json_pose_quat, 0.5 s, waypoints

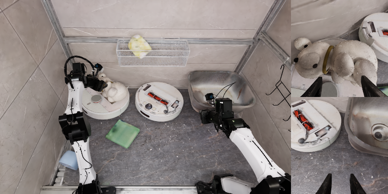R 345 -272 219, 72 10 -68, 14 -99 0, 30. L 579 314 230, 59 -44 -67, -58 -81 2, 66. Camera -131 74 926, 65 -3 -76, -4 -100 1
{"right": {"position": [0.345, -0.272, 0.219], "rotation": [0.029, -0.915, -0.063, -0.398], "gripper": 0.030}, "left": {"position": [0.579, 0.314, 0.230], "rotation": [0.134, 0.872, -0.276, 0.382], "gripper": 0.066}}

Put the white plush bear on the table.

{"right": {"position": [0.344, -0.272, 0.219]}, "left": {"position": [0.605, 0.296, 0.201], "rotation": [0.123, 0.877, -0.257, 0.387]}}
